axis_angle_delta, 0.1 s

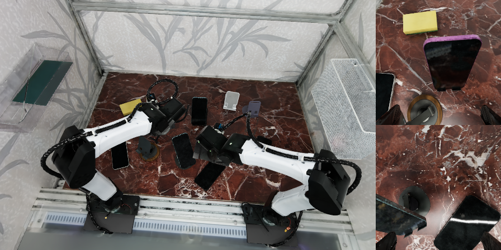R 199 -53 114, 38 21 -90, -7 -96 -26, 90. L 303 176 160, 56 31 -76, 41 -91 -7, 90. Camera -179 12 898, 55 3 -84, 7 -100 1

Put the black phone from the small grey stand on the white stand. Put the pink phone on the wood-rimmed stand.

right position: -0.6 -2.2 -0.6; rotation: -0.06 0.90 -0.42 15.5; gripper: 9.1
left position: 1.4 -1.3 2.1; rotation: -0.16 -0.97 0.19 6.6; gripper: 9.1
